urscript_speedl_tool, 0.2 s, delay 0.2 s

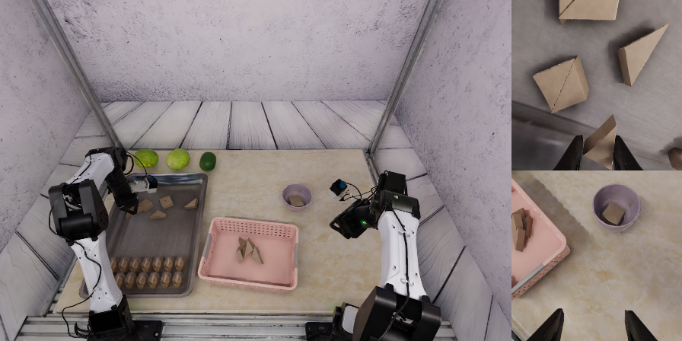R 238 697 429, -36 82 44, 78 1 63, 55. L -464 829 565, 4 99 -10, 54 -11 -83, 24. Camera 887, -1 74 67, 100 2 0

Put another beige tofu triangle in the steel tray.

speedl(in_tool([0.000, 0.000, 0.000, 0.00, 0.00, 0.00]), a=5) # right
rq_move(91) # right
speedl(in_tool([0.002, -0.009, 0.053, 0.01, 0.01, 0.00]), a=5) # left
rq_move(190) # left
